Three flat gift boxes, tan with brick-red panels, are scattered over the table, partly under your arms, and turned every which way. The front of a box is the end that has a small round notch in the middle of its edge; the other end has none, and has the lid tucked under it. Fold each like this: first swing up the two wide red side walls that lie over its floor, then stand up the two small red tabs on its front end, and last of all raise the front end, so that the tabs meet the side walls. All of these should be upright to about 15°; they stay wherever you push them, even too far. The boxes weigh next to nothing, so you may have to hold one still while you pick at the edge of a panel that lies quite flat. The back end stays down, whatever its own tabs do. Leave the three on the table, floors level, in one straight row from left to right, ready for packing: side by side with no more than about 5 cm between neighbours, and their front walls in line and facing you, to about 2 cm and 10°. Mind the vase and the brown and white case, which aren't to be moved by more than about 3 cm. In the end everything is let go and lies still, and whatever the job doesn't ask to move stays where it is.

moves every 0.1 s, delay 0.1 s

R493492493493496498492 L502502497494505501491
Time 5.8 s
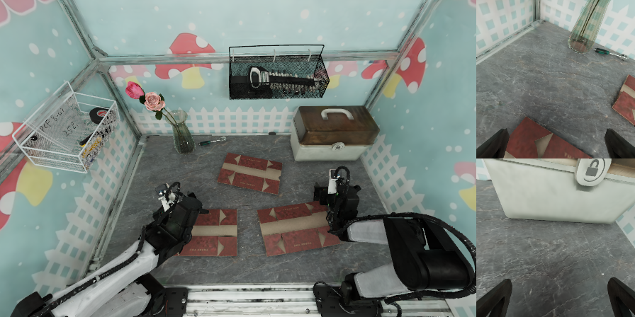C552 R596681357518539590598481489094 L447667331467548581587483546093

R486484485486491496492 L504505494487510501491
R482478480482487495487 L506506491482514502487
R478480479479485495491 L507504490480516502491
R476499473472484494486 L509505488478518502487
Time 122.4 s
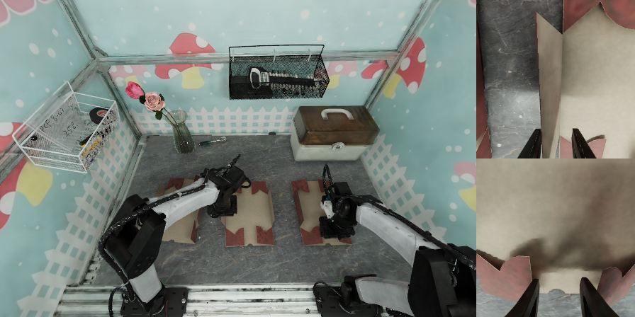C552 R586695308501600501600499504039 L489688328499599513600500504018

R500504496 L504498499
R500502498 L503498499
R500502498 L502498500
R500498498499499502500
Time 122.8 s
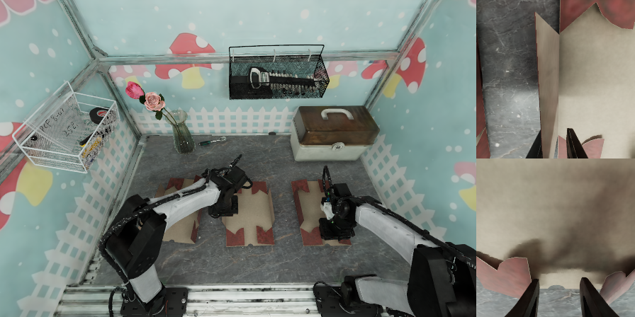C552 R586696308501600500600499504039 L489688327499599513600500504018

R499495498499499505500
R499492498499499506505 L500499500500500500482
R499489498499499507506 L500500500500500500482
R499486497499499506512 L500500500500500499495
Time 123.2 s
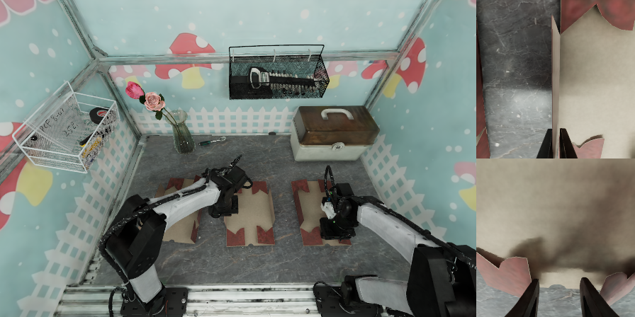C552 R586695308496600499600504504040 L490688328499599514600500504003

R498487498499499506509 L498501498
R498487498499499505515 L498501498499500500521
R497488498499500504511 L498501498499500500521
R495490498499500503519 L498500498499500500515
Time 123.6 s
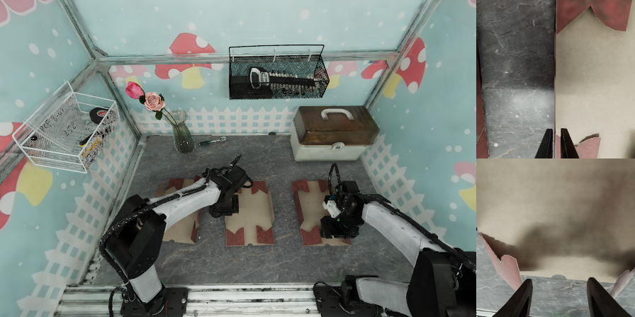C552 R585691308491600499600509504056 L490688328500599514600500504014

R494493498499500503513 L499498498
R492493499500500503511 L499483498
R491492500500500502505 L500468498
R493492501 L501468500
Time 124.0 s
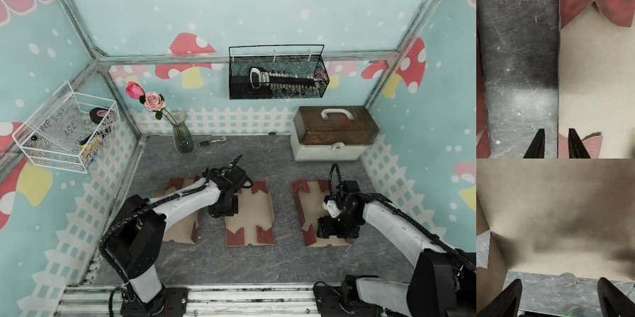C552 R584691307488599498599512504075 L489687327498599512600501504021

R489490501501500501512 L502464501
R486488501501501501512 L499464498
R486488502501501501509 L511470489499500499487
R489487503 L523476479498500498487
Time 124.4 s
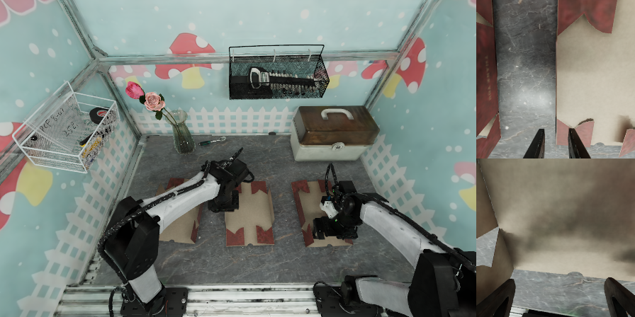C552 R581691306488599496599512505089 L490677328498599512600501504015

R491488505502502501500 L532485470496500499493
R493488504503502501500 L525490476496499499500
R495489504503502501500 L523498478495497499500
R497489504503502501500 L524508477494496499500
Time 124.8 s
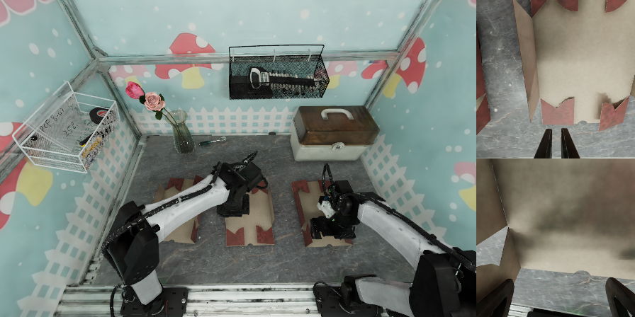C552 R580690306488599496599512504090 L499673320500599511600500501008

R497490504 L529513472492497500500
R497490504 L526509477494498499500
R500484504502500498490 L523513480494497498500
R502482503501500495490 L519515483495497498500
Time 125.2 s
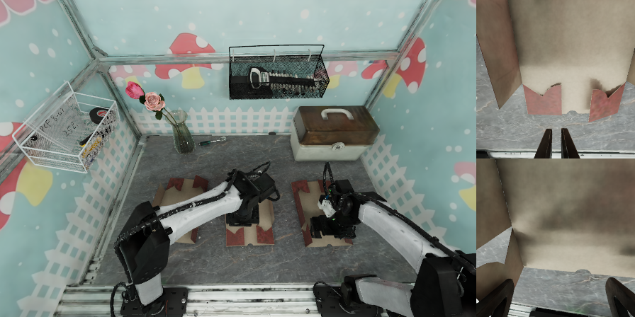C552 R579688307487599498599513504086 L507677312498600505600502501008

R505482501500500493494 L519519484495497498500
R507486498499501492500 L518521484495498499500
R509490496499501492500 L515520485495498499500
R509493496499501493500 L510515490496498499500
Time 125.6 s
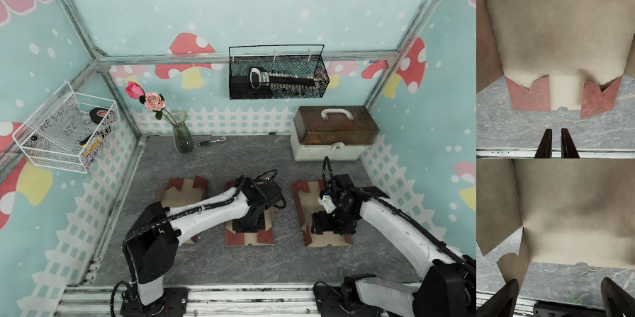C552 R578683308490600499599510504081 L511681308499600503600501502008

R512496497504501494491 L506510494497498499500
R514498498509501494491 L503507497498498499500
R515499499511501494495 L502506497
R515503499511500494490 L502506497
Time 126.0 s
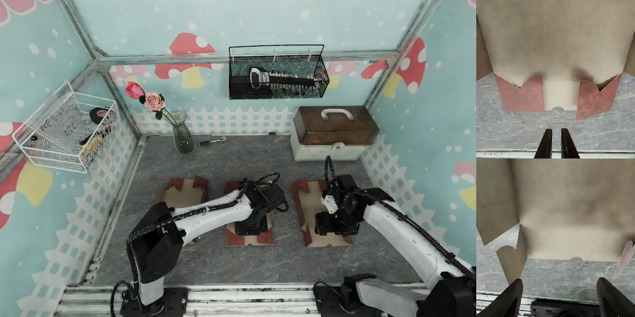C552 R580680306494600506600506504072 L513683307500600501600500503008

R515504502511500494490 L501505497
R516505503511501494495 L501504498
R515504504510500495500 L500502498
R512504505507500495500
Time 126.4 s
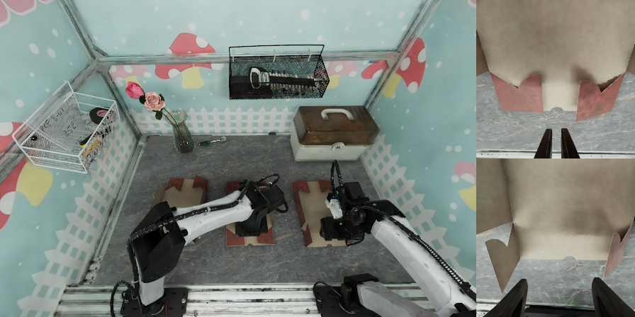C552 R583680305496599514600503504063 L513684306500600500600500504008

R509504505504500496500
R507504505503499496500
R506505504502499497500
R506505504502500497500
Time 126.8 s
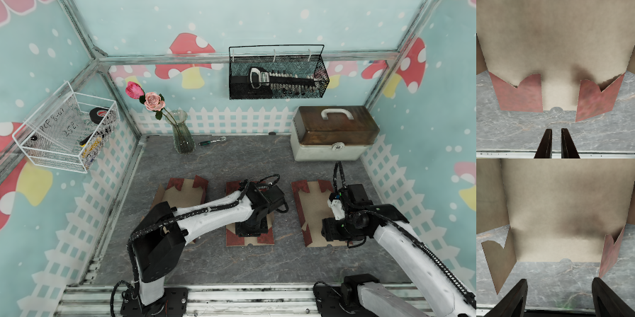C552 R584680306497598518600502504063 L513684306500600500600500504008

R506505503502500497500
R505503503501500497500
R504501503
R502500502
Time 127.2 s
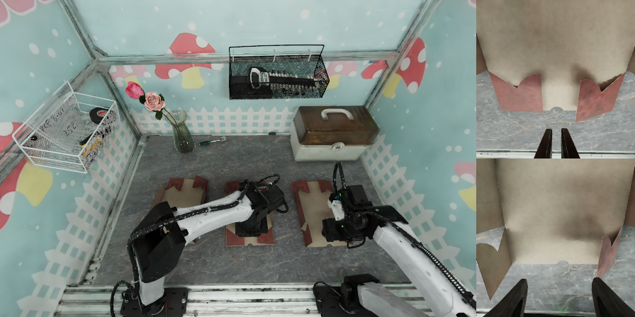C552 R585681306499598519600500504063 L513684306500600500600500504008

hold
hold
hold
hold
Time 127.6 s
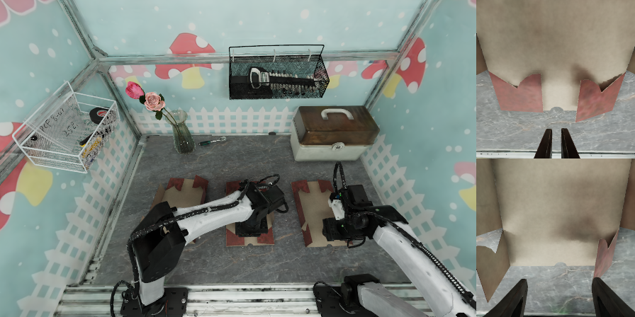C552 R585681307500598520600499504063 L513684306500600500600500504008

R509500498503499495500 L500508500
R519500497507499491500 L501516500
R527499496510498486500 L502522500
R531498497511498484500 L504525501
R532497499512497483500 L505524502
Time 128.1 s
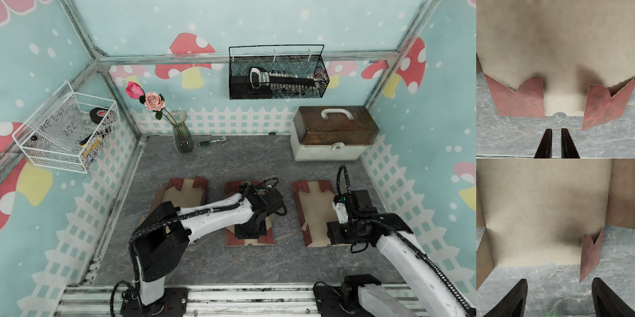C552 R592681305510596527599489505063 L512690305498600499600502504008

R533497499512497482500 L506522503
R525508501508497487500 L506516504
R518517504505498492500 L506511504
R511522506503498496500 L505507503
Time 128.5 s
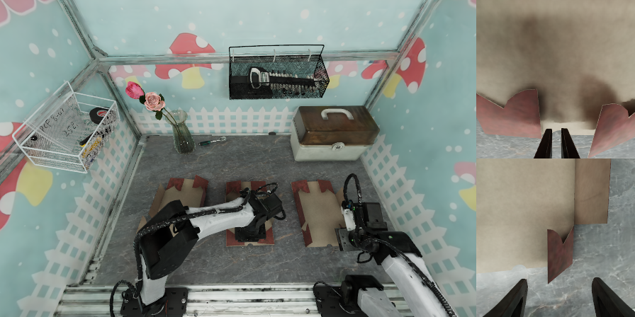C552 R600684303522591536597475504063 L512696305499600499600501504008

R507520507502498498500 L504505503
R505514509504498499500 L502506502
R504510510505498499500 L501506501
R502508509504499500500 L501506501
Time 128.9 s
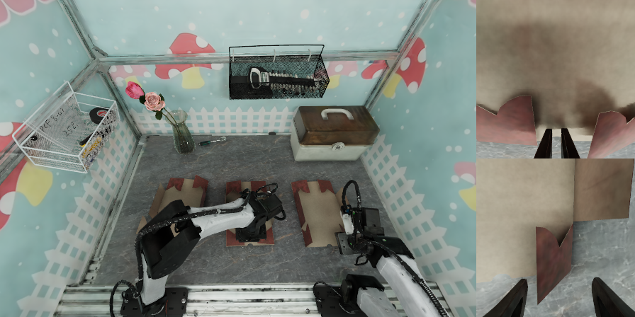C552 R603691303524591535596473504063 L513697306500600500600500504008

R500507508504498501500 L501505501
R500505507503499501500 L501504501
R500506506503499501500 L501505501
R499506505502499502500 L501506501
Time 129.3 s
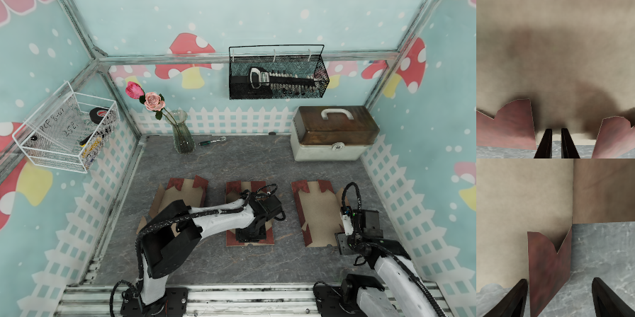C552 R603693304525590536596472505063 L513698306500600500600500504008

R499507505 L501507501
R499505505502499502500 L501506501
R498502505503499502500 L501504501
R497500505503499502500 L501503501
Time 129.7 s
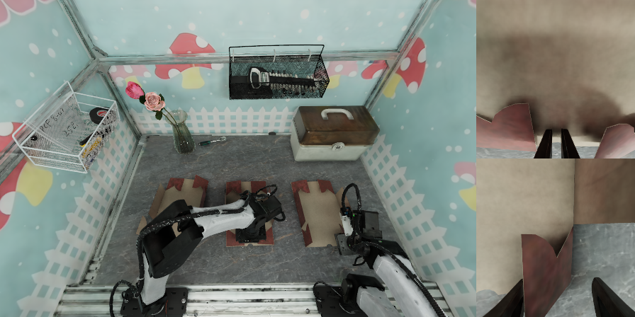C552 R604695304525590536596472505063 L513699306500600500600500504008

R497499504502499502500 L501503501
R497500503 L501503501
R497500503 L501503501
R498499503 L501503501
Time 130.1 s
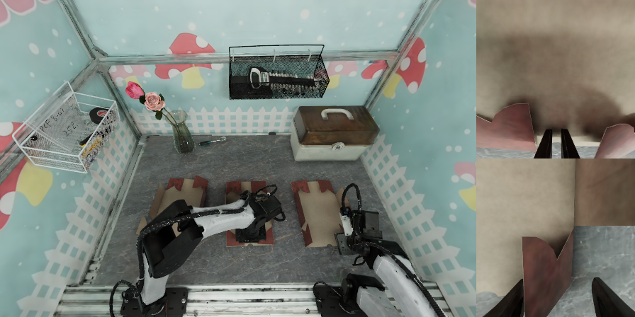C552 R604695304524590537596472505063 L513699306500600500600500504008

R498500502 L501503501
L501503501
L501503501
L500502500
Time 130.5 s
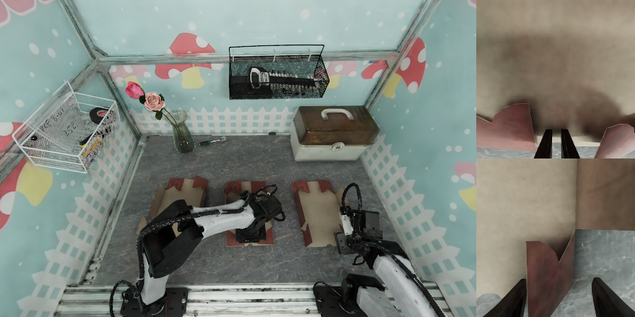C552 R604695305523590538596473505063 L513699306500600500600500504008

L500502500
L500502500
R502500500 L500502500500500500513
R504499500 L500503501500500501513
R506496500500500502500 L500503501500500501522
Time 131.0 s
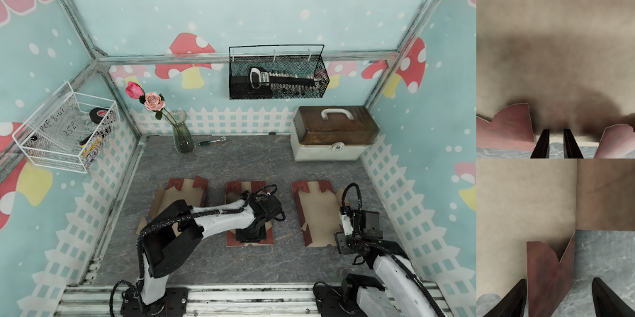C552 R604695305523590538596473505063 L514699306501600500600499504020

R506493500500500505500 L498503501500500501514
R506491501500499507484 L497503500499500502508
R505488503500498509484 L498503500
R504488504500496510483 L498498499499500505500
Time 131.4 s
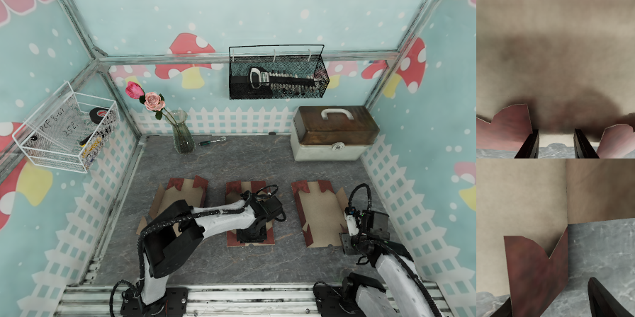C552 R607694304520591537597478502051 L514699306500600500600500504032

R503489504500496510491 L498493499499500508500
R500492503500495510486 L498490501499500510500
R497493503500495510490 L497487501500501511500
R496494503500496508486 L495484500500501510509
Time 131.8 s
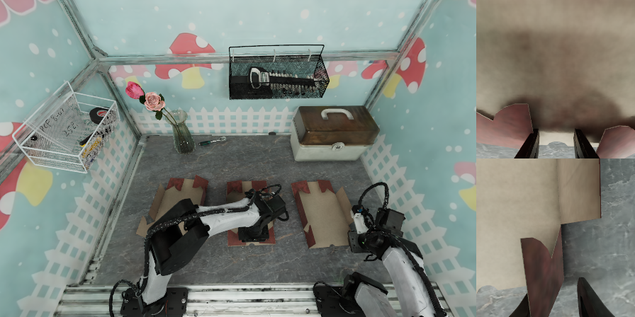C552 R609693304511593536599488502030 L515699306494600499600506505032

R495494502501496505490 L493482499500501510509
R496494502501497503495 L492481498500501509514
R497493502501498502500 L491485498500501509510
R498494501501499502480 L491486499500501508516
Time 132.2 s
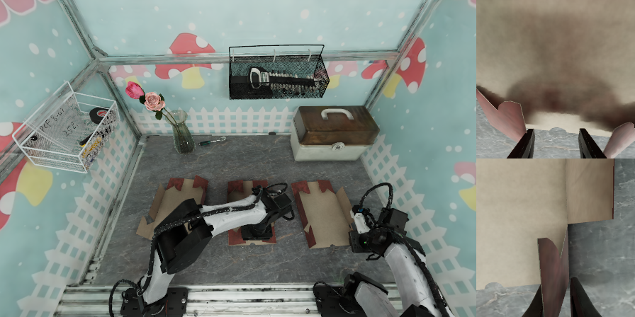C552 R608693305506593535600492504020 L515694306489599499599511505044

R499494501501499501480 L490487499500500507512
R498497500500500501494 L489489499500500505520
R498501498 L488488499500500503514
R499495502492500500500 L488484499501501500513
